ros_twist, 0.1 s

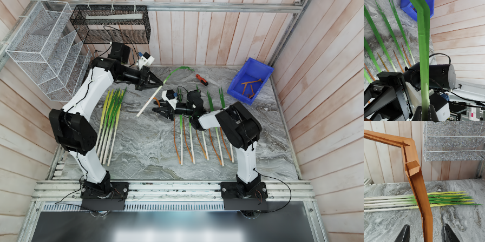R 338 87 169, 11 99 -1, 99 -11 -2, 31. L 374 59 283, 4 -90 -44, -23 -44 87, 8. Camera -140 -26 895, 48 -1 -88, 0 -100 1

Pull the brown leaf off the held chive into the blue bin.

right_twist: {linear: {x: 0.000, y: 0.000, z: 0.000}, angular: {x: 0.00, y: 0.00, z: 0.00}}
right_gripper: {position: 0.029}
left_twist: {linear: {x: 0.000, y: 0.000, z: 0.000}, angular: {x: 0.00, y: 0.00, z: 0.00}}
left_gripper: {position: 0.005}
